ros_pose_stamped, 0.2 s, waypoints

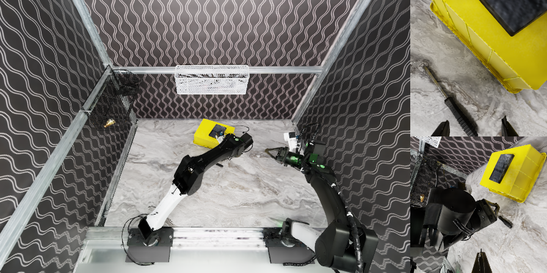R 313 -226 248, 59 74 -33, 20 -52 -83, 0. L 402 -29 100, 51 26 -82, 44 -90 -2, 48. Camera -125 58 902, 62 1 -78, 1 -100 0
right_pose: {position: {x: 0.3127, y: -0.2258, z: 0.2485}, orientation: {x: -0.812, y: 0.070, z: -0.322, w: 0.483}}
right_gripper: {position: 0.0000}
left_pose: {position: {x: 0.4020, y: -0.0286, z: 0.0999}, orientation: {x: -0.930, y: -0.215, z: -0.289, w: 0.075}}
left_gripper: {position: 0.0476}

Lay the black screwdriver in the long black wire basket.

right_pose: {position: {x: 0.3183, y: -0.2176, z: 0.2583}, orientation: {x: -0.772, y: 0.179, z: -0.225, w: 0.567}}
left_pose: {position: {x: 0.3724, y: -0.0220, z: 0.0788}, orientation: {x: -0.891, y: -0.343, z: -0.275, w: 0.114}}
left_gripper: {position: 0.0467}
